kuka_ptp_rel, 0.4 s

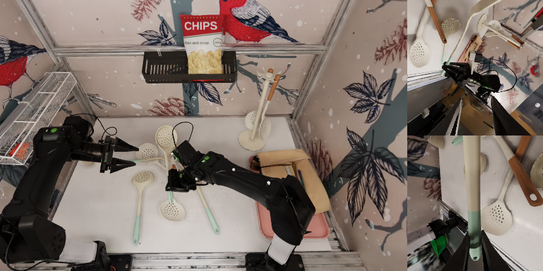R joints 51 98 78 -38 -23 46, 223 67 164, 0 63 -78, 19 -76 -62, 19. L joints 5 83 85 -84 67 -39, 264 172 311, 13 -91 -40, 57 -26 78, 45. Camera -113 -56 874, 64 0 -77, -1 -100 0

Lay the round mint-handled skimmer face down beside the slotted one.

R: PTP_REL {A1 -2.15, A2 -7.10, A3 -14.38, A4 22.25, A5 -8.87, A6 9.30}
R: GRIP(0.0)
L: PTP_REL {A1 -2.18, A2 -3.75, A3 -4.43, A4 -0.06, A5 2.34, A6 15.69}
L: GRIP(46.0)
